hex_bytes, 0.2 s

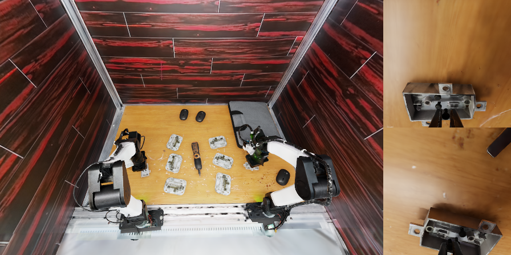R 354 830 359, 0 100 -1, 95 0 32, 7. L -258 823 339, 0 100 0, -23 0 97, 6. Camera 862, 1 80 60, 100 -1 0

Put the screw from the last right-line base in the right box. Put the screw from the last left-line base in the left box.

8008007FB800800800F087FF7FB7FA7F57FF800F09
